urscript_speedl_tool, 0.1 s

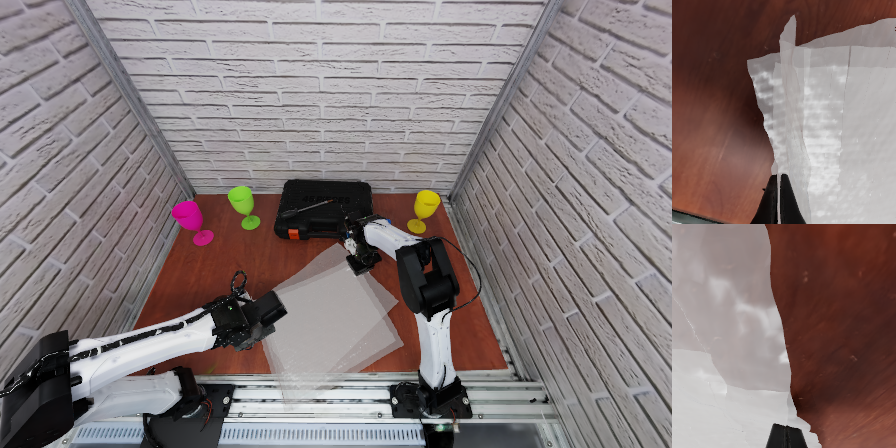R 101 789 423, 1 100 -3, 88 1 47, 0. L -209 743 215, -6 96 28, 88 -8 46, 2. Camera 805, 1 78 63, 100 -1 0

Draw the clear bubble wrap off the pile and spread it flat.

speedl(in_tool([0.000, 0.000, 0.000, 0.00, 0.00, 0.00]), a=5) # right
rq_move(255) # right
speedl(in_tool([-0.003, -0.005, -0.001, 0.00, 0.00, 0.00]), a=5) # left
rq_move(255) # left
